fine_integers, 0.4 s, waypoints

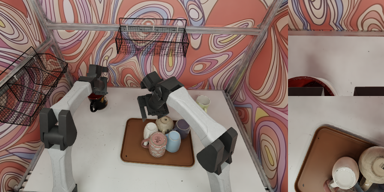R 337 -16 195, 30 27 -91, 37 -92 -15, 74. L 543 274 137, 69 2 -73, 3 -100 -1, 6. Camera -85 -11 790, 69 5 -72, 6 -100 -1
33652,-1592,19509,-28360,-5006,-5199,7400,54299,27368,13677,-29054,-342,-11567,631

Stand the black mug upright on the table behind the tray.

31958,-3145,16733,-29540,-5575,-3558,7400,55574,28353,14801,-28362,-589,-12252,0
